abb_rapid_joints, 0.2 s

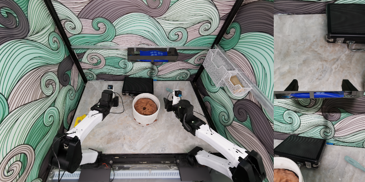R joints 29 59 37 4 15 7, 335 -169 251, 93 22 -28, 22 -98 -4, 58. L joints -16 76 50 -11 -11 -7, 385 224 190, 81 -4 -59, -6 -100 -1, 58. Camera -131 60 885, 64 -2 -77, -1 -100 1
T_ROB_R: MoveAbsJ [28.8,59.1,37.2,4.3,15.0,6.9], vmax, fine, tool0;
T_ROB_R: g_MoveTo 57.7;
T_ROB_L: MoveAbsJ [-16.2,75.5,49.9,-11.3,-10.9,-7.1], vmax, fine, tool0;
T_ROB_L: g_MoveTo 58.4;

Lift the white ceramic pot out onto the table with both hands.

T_ROB_R: MoveAbsJ [35.2,63.2,50.3,-23.9,23.9,17.5], vmax, fine, tool0;
T_ROB_L: MoveAbsJ [-21.6,78.8,64.4,-39.1,-14.1,-15.9], vmax, fine, tool0;
T_ROB_L: g_MoveTo 57.9;
